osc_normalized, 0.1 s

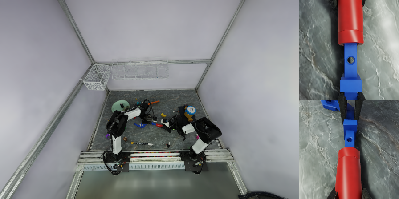R 250 -76 18, 25 83 -49, 96 -28 1, 25. L 282 37 25, -13 -48 -87, -96 28 -1, 12. Camera -108 38 889, 62 0 -78, -2 -100 -1

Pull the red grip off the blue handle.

[-0.016, -0.021, -0.009, -0.011, 0.005, -0.004, 1.00, 0.004, 0.013, -0.006, 0.014, 0.002, 0.008, 1.00]
